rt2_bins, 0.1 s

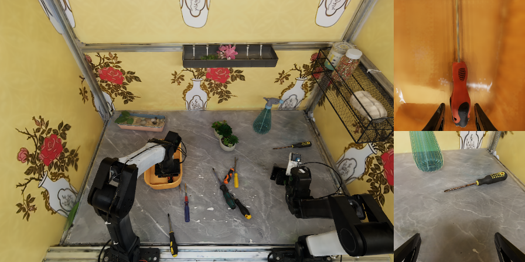R 339 -322 63, 88 -17 -43, -19 -98 1, 92. L 321 189 40, 10 0 -99, 9 -100 0, 37. Camera -124 54 882, 64 1 -77, 0 -100 -2

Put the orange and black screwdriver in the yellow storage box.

0 128 128 128 128 128 128 0 128 124 138 126 126 120 153
